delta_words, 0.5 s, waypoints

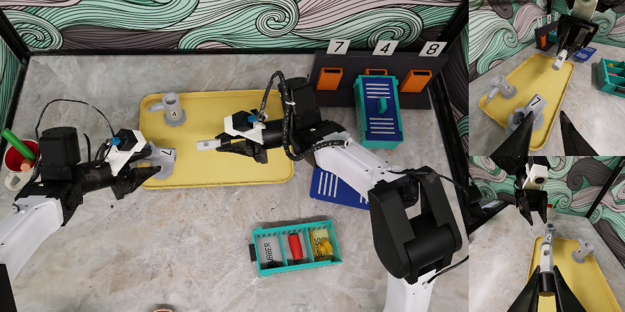R -24 745 383, -95 31 -3, -8 -16 98, 20. L -171 758 348, 78 43 45, 50 0 -87, 42. Camera 901, 0 90 43, 100 0 0

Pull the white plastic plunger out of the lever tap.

R left 10 up 32 near 22 tipaway 2 ccw 11 tipright 6 close 20 L right 47 up 48 near 12 tipaway 15 cw 9 tipright 3
